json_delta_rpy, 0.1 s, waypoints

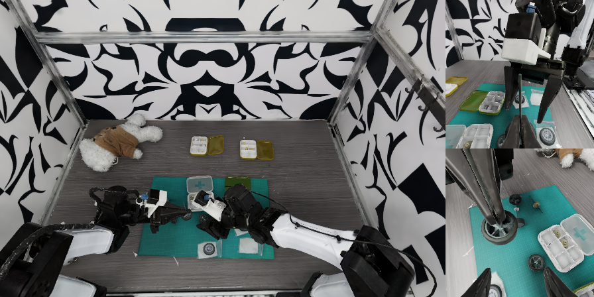R 225 4 126, 29 74 -61, 93 -37 0, 54. L 227 66 168, 7 -99 -7, -100 -7 0, 1. Camera -109 -33 892, 62 -3 -79, -2 -100 2

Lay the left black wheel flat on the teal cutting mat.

{"right": {"position": {"x": 1.0, "y": 48.0, "z": 24.0}, "rotation": {"roll": 1.8, "pitch": -0.6, "yaw": -1.2}}, "left": {"position": {"x": 0.6, "y": 0.5, "z": -0.9}, "rotation": {"roll": -0.1, "pitch": -0.1, "yaw": -0.2}, "grip": 0.00}}
